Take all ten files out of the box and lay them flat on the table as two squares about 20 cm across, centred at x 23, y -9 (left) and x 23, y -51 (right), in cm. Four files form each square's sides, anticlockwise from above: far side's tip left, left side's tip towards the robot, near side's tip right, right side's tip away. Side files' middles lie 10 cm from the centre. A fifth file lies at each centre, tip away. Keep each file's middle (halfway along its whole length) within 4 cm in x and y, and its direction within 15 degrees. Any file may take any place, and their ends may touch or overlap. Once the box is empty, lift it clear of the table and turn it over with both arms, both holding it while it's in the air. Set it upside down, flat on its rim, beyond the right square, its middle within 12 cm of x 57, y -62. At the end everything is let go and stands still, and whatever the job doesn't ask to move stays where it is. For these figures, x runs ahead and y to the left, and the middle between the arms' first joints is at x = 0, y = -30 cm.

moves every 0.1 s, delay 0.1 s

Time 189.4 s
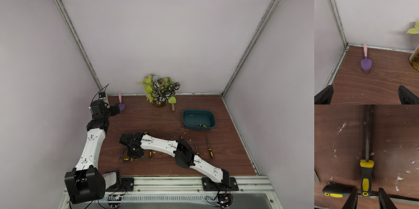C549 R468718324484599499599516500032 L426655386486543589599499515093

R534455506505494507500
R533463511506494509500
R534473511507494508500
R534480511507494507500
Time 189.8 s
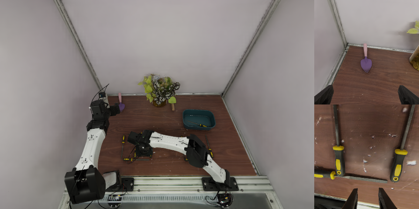C549 R480711323485599500599515504032 L426655386486543589599499515093

R533482510507494507500
R532481511507495508500
R533481512508495508500
R534481512508495507500
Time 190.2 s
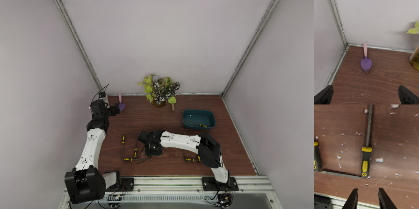C549 R494710324484599501598515509032 L426655386486543589599499515093

R535482512508495506500
R536483511508496506500
R538485511508496505500
R538486510509496505500
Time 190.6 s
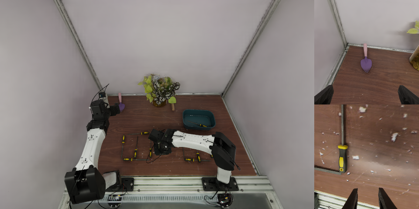C549 R509708325482598503598518512032 L426655386486543589599499515093

R538486511509497504500
R538487510509497504500
R539488510509498503500
R540489510508499503500
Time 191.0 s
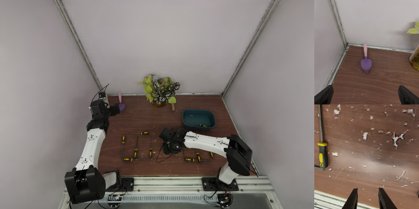C549 R522707327480598507597519515032 L426655386486543589599499515093

R541490509508499502500
R542491509508500502500
R542492508508500501500
R542493507508501501500
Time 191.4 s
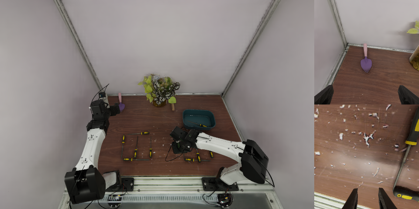C549 R535706328480597511597519514032 L426655386486543589599499515093

R542494506508501500500
R543496504508502500500
R544498502507502499500
R531499501506501499500
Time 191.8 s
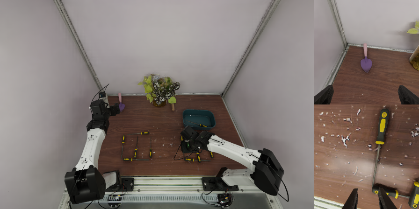C549 R548705330479596517598519510032 L426655386486543589599499515093

R529500500505501498500
R527501500505501498500
R529502499504502498500
R522500499504501499500
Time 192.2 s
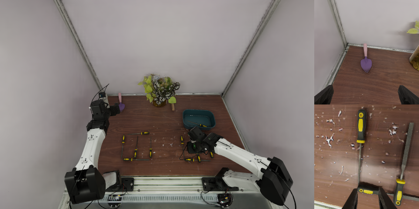C549 R556706330481596520598518508032 L426655386486543589599499515093

R518500499504501499500
R516501498504501499500
R517501498503502498500
R515501499503501498500
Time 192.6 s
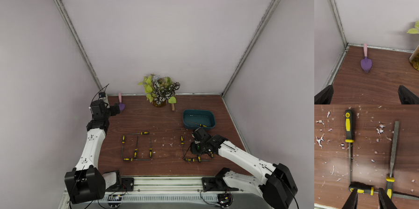C549 R562706329482596522598517506032 L426655386486543589599499515093

R514501499503501499500
R514502499503501499500
R514501498503501499500
R512500499503501499500
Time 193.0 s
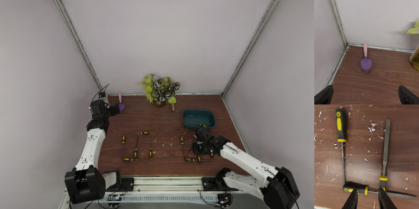C549 R565707329483596523599516504032 L426655386486543589599499515093

R510500499503501499500
R507500499503500499500
R506500500
R505500500
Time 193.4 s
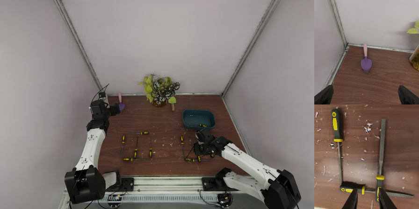C549 R567707329484596524599516503032 L426655386486543589599499515093

R505499500
R505499500
R504499501
R502500501
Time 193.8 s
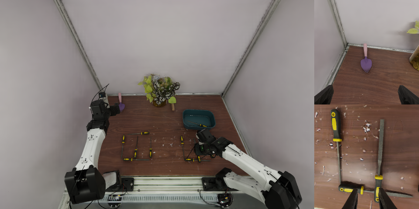C549 R568707328484595525599516504032 L426655386486543589599499515093

hold
hold
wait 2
R501507499495501497500
R503515497489501494500
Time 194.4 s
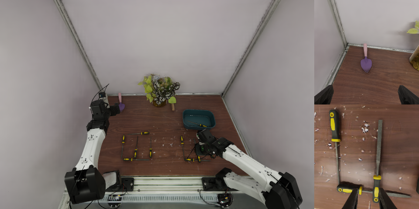C549 R568707328485595526599515504032 L426655386486543589599499515093

R505521495483501491500
R505519495482501490500
R501508498489501494500
R500505498492500496500
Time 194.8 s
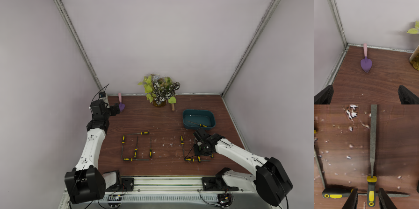C549 R570714327494599511600506501032 L426655386486543589599499515093

R501506496493500497500
R501508494492500496500
R501506495493501497500
R501505496496501498500
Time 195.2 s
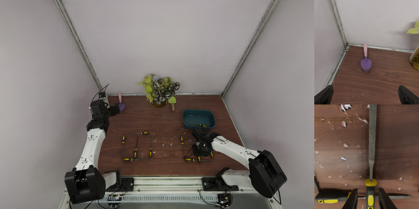C549 R571718326499600503600501501032 L426655386486543589599499515093

R500504496
R501506496
R502509495
R502508495
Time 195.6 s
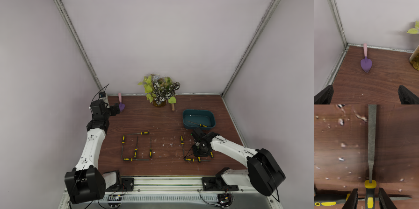C549 R571719325499600502600501501032 L426655386486543589599499515093

R501505496
R500503498
R500502497
R500502496
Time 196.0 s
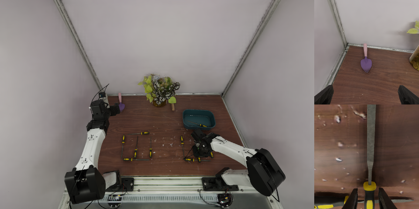C549 R571720325499600502600501501032 L426655386486543589599499515093

R500502496
R501502496
R501502497
R501501497
R501501498
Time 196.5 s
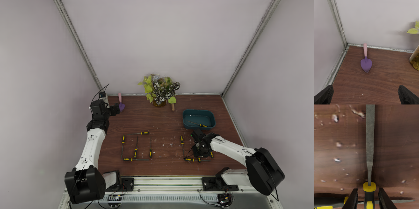C549 R572720325500600502600500500032 L426655386486543589599499515093

R501500498
R500500498
hold
R500500499499499500468
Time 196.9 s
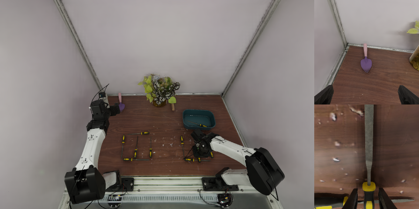C549 R572720324500600501600500499032 L426655386486543589599499515093

R500500499499499500468
R499500500500499500487
R499500500500500501487
R499500501500500501487
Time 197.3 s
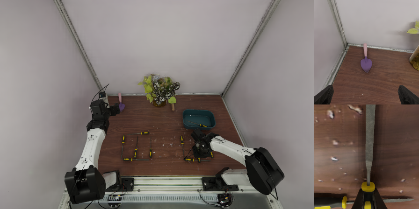C549 R572721324501600500600499500014 L426655386486543589599499515093

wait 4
R499494503
R498488505
R497489510
R496490514
R496494515
R497496512
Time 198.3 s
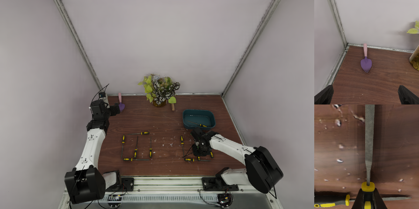C549 R571719326501600500600499500013 L426655386486543589599499515093

R497498511
R497500511
R497502511
R496502511
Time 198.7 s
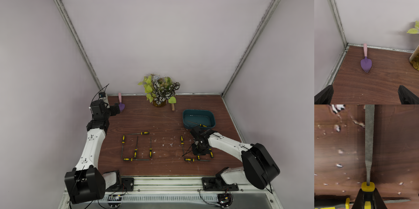C549 R571719327502600498600498500013 L426655386486543589599499515093

R496502511503500502490
R496501510503500502490
R497500508503500501490
R497499507
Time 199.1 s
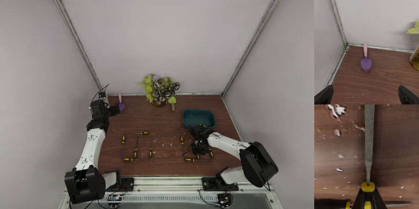C549 R571721328501600498600499500013 L426655386486543589599499515093

R498499506
R498499505
R498499505
R498499504
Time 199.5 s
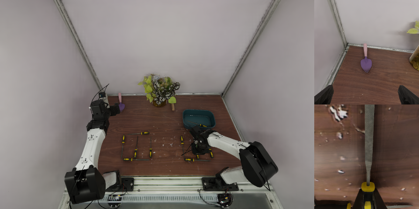C549 R571721329501600499600499500013 L426655386486543589599499515093

R499499503
R499499503
R499499502
R499499502
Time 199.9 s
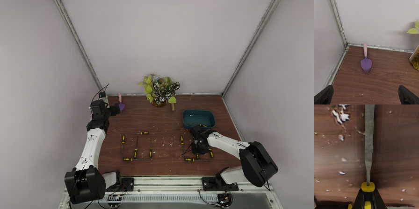C549 R570721330501600500600499500013 L426655386486543589599499515093

R499499501
R499499501
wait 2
R500499500500500500525
R500500500500500500525
R501500500500500500521
hold
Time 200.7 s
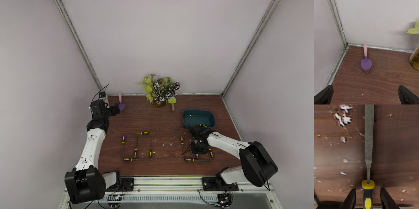C549 R570720330500600500600500500037 L426655386486543589599499515093

hold
hold
R500484499500499500500
R500469499500498500500
R501456501501490501500
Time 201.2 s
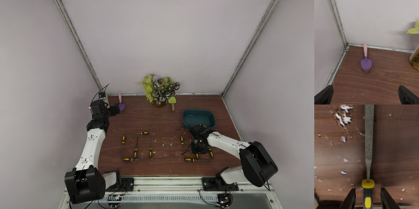C549 R570720330501600500600499500038 L426655386486543589599499515093

R504452500502482501500
R510456501500477499500
R514461504499476498500
R517469513499477497500
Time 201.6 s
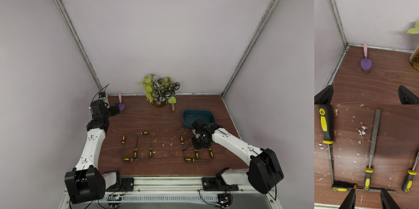C549 R570704335497600506599502514038 L426655386486543589599499515093

R518476520500478497500
R519488525500479497500
R519496529500479497500
R519500532501478497500
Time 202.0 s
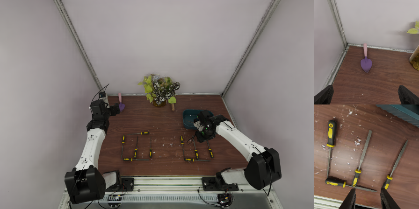C549 R575696343498600508595500532038 L426655386486543589599499515093

R518501536502477497500
R517501540504476497500
R516502541505476497500
R516503542505475497500
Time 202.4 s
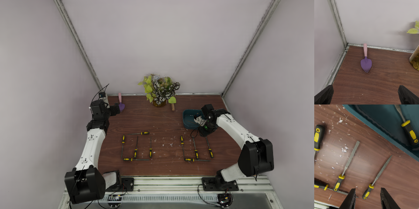C549 R581697354499600508587497549038 L426655386486543589599499515093

R517503542505474496500
R517505543505474496500
R517505542505473495500
R511504529504480496500
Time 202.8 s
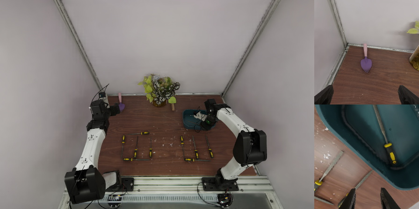C549 R587698367499599511574493567038 L426655386486543589599499515093

R510504527504481496500
R510503525504482496500
R512504526503483496500
R509504518502488497500
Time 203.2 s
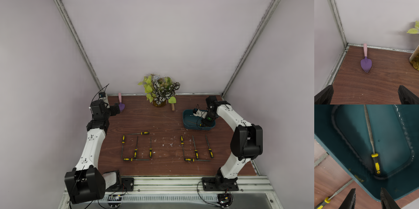C549 R590699376500599515561488579038 L426655386486543589599499515093

R507504515501489498500
R505503513501490498500
R506503514501491498500
R506504512501492498500
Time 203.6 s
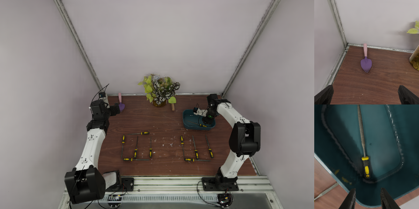C549 R592700380500599517553486584038 L426655386486543589599499515093

R505504510501493498500
R505504510501493498500
R505504511501494499500
R505504511501494499500
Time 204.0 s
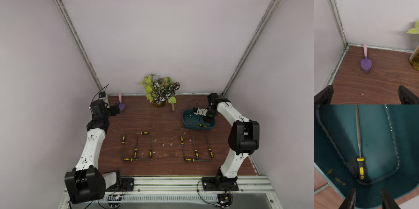C549 R594700383501598518546484588038 L426655386486543589599499515093

R504503508500496499500
R502503505
R500503502
R500503501
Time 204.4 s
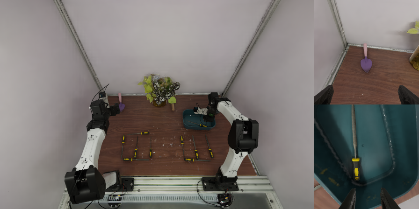C549 R595700386501598519542483589038 L426655386486543589599499515093

R500503501
R500503500
R500503500
hold
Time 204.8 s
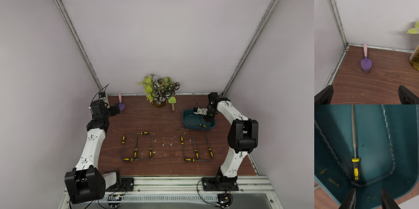C549 R595701386501598518542483589038 L426655386486543589599499515093

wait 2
R500512499497500500495
R500523498493500500495
R500533496490500500500
R501533495490500500500
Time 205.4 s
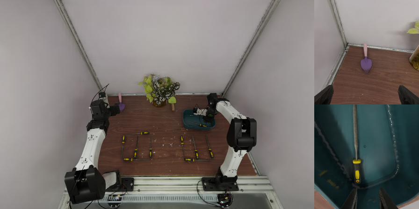C549 R595705386501599514542487590033 L426655386486543589599499515093

R501522496494500500500
R500515496496500500500
R500513496496500500500
R501516495495500500500
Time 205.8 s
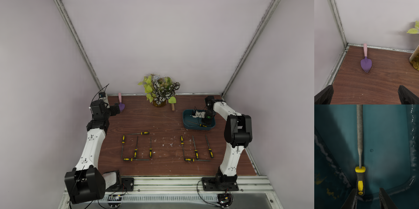C549 R595713385501600507541493591033 L426655386486543589599499515093

R501517494495500500500
R501510495497500500500
R501507496497501500500
R501508495497501500500
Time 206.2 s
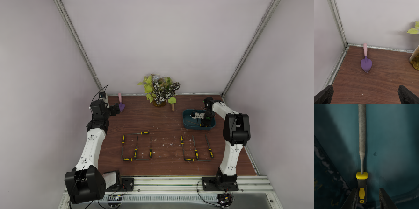C549 R594717384501600503541497591033 L426655386486543589599499515093

R501511494496501500500
R501511493496501500500
R501510494496501500500
R501507494497501500500
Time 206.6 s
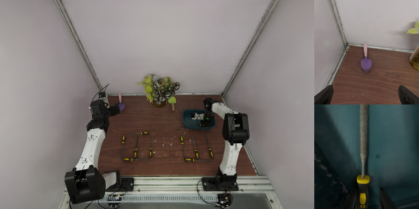C549 R594719384501600501541499591033 L426655386486543589599499515093

R501505495
R501503495
R501503495
R501503495
R501503495
R501503495
R500503495
R500502496
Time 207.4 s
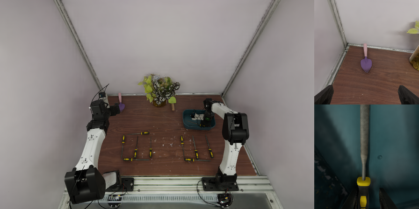C549 R595720384501600500541500591033 L426655386486543589599499515093

R500501497
R500501498
R500501498
R500501498
R500500498
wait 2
R500500499499500500467
R500500499499500500467
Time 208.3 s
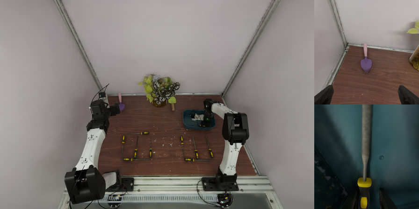C549 R595721383501600499542501591024 L426655386486543589599499515093

R500500500500499500487
R500500500500499500487
R500500500500499500487
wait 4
R500485500500500501490 L508503498499502500500
R499470500501500502490 L517506496498503499500
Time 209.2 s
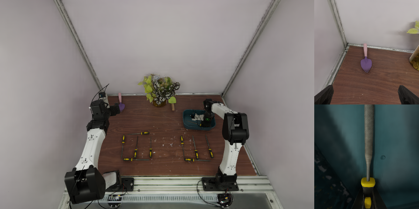C549 R595721383501600499542501591014 L426655386486543589599499515093

R499456501502500503490 L523509493497504499500
R499459504504500503490 L519509493496503499500
R497451503507497503490 L518510491496503499500
R496445501510493502490 L519511490495503499500
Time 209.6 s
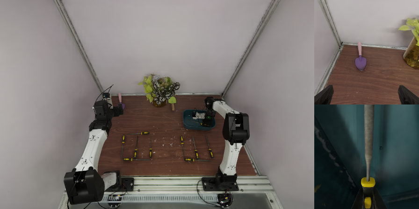C549 R596715382501600496542504591014 L433656385491544589599499510093

R494439502513492502490 L524513489495504498500
R489441497515489501490 L530515487494505498500
R485447490515487501490 L533518486493505499500
R480463480514485501490 L537520485492506499500
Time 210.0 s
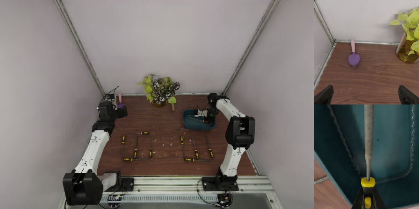C549 R596704381501600502537498593014 L440658384497547588600498505093

R475478474513483500490 L538520484492506499500
R478487482511486501490 L526517487493504500500
R481492491513487501490 L526517486493504500500
R483496497515488501490 L528517486493505501500
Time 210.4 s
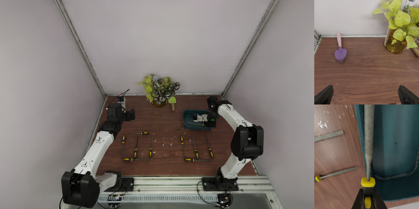C549 R591698370500600507524493597014 L453662380506552585600497495093

R482499495515488501490 L533519485492506501500
R482505498516487501490 L535521485492507501500
R484511503519487501490 L534523486491506502500
R487507508517490501490 L524521489492503502500
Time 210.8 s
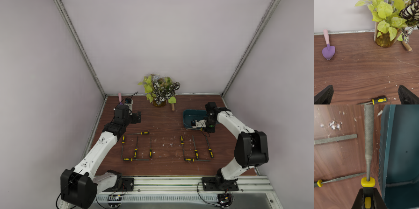C549 R587704363500599513512487598014 L466665377514556582599497485093

R489510515518490501490 L523522490492503503500
R491511523520490501490 L524520490493503503500
R492514522519492501490 L529519489493505503500
R492510521517493501490 L528518490494505503500
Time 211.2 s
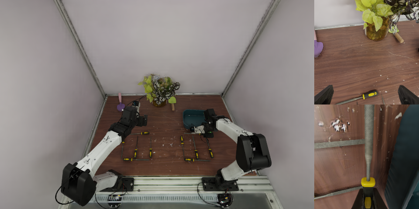C549 R586713360499598519504481598014 L476670374519561577598497478093

R492503525516495501490 L521514492495503503500
R492496525514496502490 L512508496497501503500
R493496521511497501490 L509506497497500502500
R493497516509498501490 L508504498498500502500
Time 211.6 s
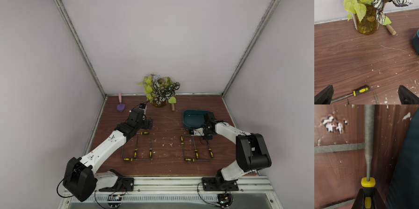C549 R586718362498597525500475597014 L483674371522564573596498473093

R494500512507498501490 L510503497
R494500510506498501490 L509503498498500502500
R494499511506498501490 L508503498
R494498511506499501490 L507502499498500502500
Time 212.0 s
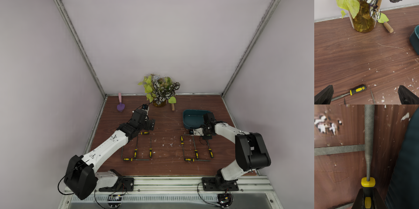C549 R586719363498596528500472596014 L487675370523566572596498471093

R494498510506499501490 L507503498
R494498510506499501490 L506502499
R494497510505499501490 L504502499
R494496510505499501490
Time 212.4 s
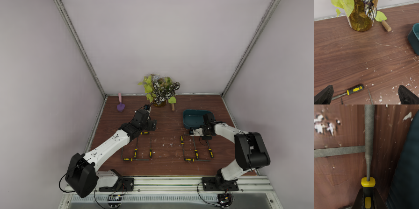C549 R586720364498596528500472596014 L489676370523567571595499470093

R494495510505499501490
R494494510506498501490
R494493510506498501490
R495494509505499501490
